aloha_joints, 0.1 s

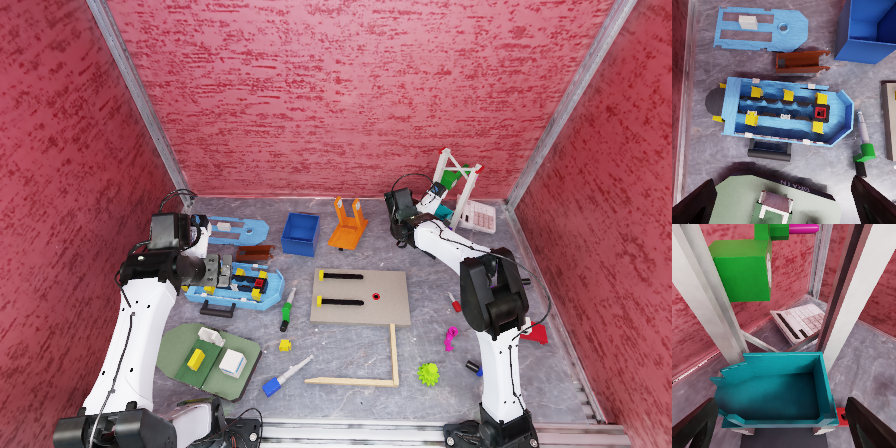R joints 21 125 98 -21 55 44, 544 -237 157, 65 -63 -42, -70 -72 -1, 93. L joints 8 69 68 -58 4 6, 298 334 228, 53 0 -85, 1 -100 0, 97. Camera -122 37 898, 65 1 -76, 2 -100 1
[0.134, 1.211, 1.196, -1.004, 0.070, 0.113, 1.00, 0.374, 2.190, 1.709, -0.372, 0.964, 0.769, 0.96]

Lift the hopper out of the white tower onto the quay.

[0.134, 1.211, 1.196, -1.004, 0.070, 0.113, 1.00, 0.374, 2.190, 1.709, -0.372, 0.964, 0.769, 0.91]
